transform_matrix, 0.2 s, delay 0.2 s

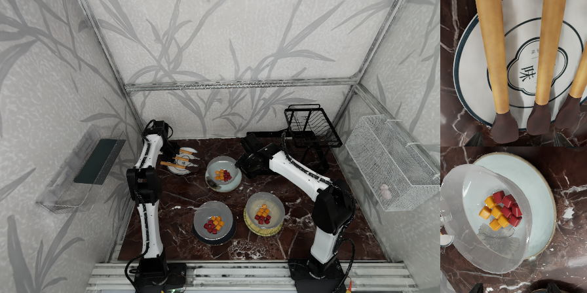R 370 -44 171, 34 34 -88, -57 -67 -48, 45. L 511 290 108, 23 -18 -96, 92 -29 27, 49. Camera -132 36 904, 67 1 -75, -3 -100 -4
right matrix: 0.752 -0.565 0.340 0.370 -0.658 -0.673 0.336 -0.044 0.039 -0.477 -0.878 0.171; gripper: 0.045
left matrix: 0.322 0.920 0.225 0.511 0.942 -0.287 -0.176 0.290 -0.097 0.269 -0.958 0.108; gripper: 0.049

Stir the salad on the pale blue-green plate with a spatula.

right gripper: 0.044
left matrix: 0.321 0.921 0.223 0.509 0.943 -0.287 -0.171 0.289 -0.094 0.265 -0.960 0.107; gripper: 0.048
